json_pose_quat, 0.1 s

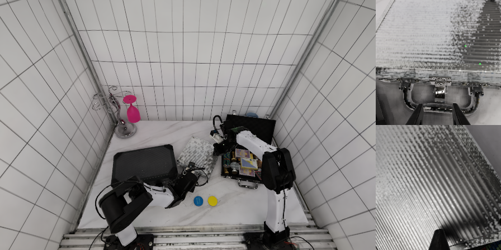R 414 -110 80, 9 39 -92, 45 -84 -31, 0. L 298 40 45, 76 -27 -59, -38 -92 -7, 32. Camera -100 76 877, 68 -3 -73, -2 -100 2
{"right": {"position": [0.414, -0.110, 0.080], "rotation": [0.184, -0.954, -0.220, -0.091], "gripper": 0.000}, "left": {"position": [0.298, 0.040, 0.045], "rotation": [0.058, 0.872, -0.189, 0.448], "gripper": 0.032}}

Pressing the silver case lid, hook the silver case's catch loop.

{"right": {"position": [0.402, -0.114, 0.053], "rotation": [0.172, -0.960, -0.217, -0.049]}, "left": {"position": [0.306, 0.035, 0.033], "rotation": [0.066, 0.846, -0.177, 0.499], "gripper": 0.033}}
